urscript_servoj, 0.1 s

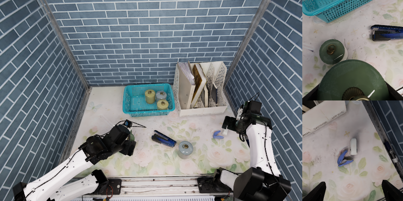R joints -25 66 61 -59 1 1, 244 -415 173, 37 -17 -91, -42 -91 0, 90. L joints -48 50 50 -57 -13 -18, 180 165 177, 52 -23 -82, -44 -90 -2, 80. Camera -125 29 883, 63 1 -78, -1 -100 -2
servoj([-0.4277, 1.1546, 1.0613, -1.0294, 0.0113, 0.0159]) # right
rq_move(0) # right
servoj([-0.8379, 0.8682, 0.8681, -0.9912, -0.2282, -0.3082]) # left
rq_move(27) # left

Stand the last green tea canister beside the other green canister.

servoj([-0.9246, 0.7464, 0.7360, -0.9246, -0.2841, -0.3775]) # left
rq_move(67) # left
